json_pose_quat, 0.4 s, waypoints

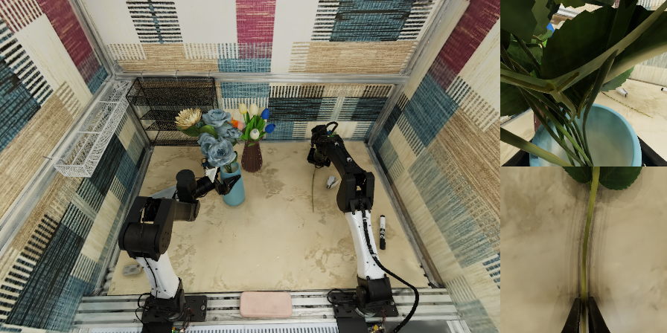R 593 -272 14, 34 -15 -93, -42 -91 -1, 9. L 422 126 189, 57 -82 0, -82 -57 2, 77. Camera -115 65 884, 62 -1 -78, -2 -100 0
{"right": {"position": [0.593, -0.272, 0.014], "rotation": [0.036, 0.960, -0.210, 0.183], "gripper": 0.009}, "left": {"position": [0.422, 0.126, 0.189], "rotation": [0.334, 0.628, -0.323, 0.625], "gripper": 0.077}}

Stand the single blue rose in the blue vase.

{"right": {"position": [0.591, -0.271, 0.013], "rotation": [0.037, 0.961, -0.210, 0.175], "gripper": 0.000}, "left": {"rotation": [0.333, 0.627, -0.324, 0.625], "gripper": 0.035}}
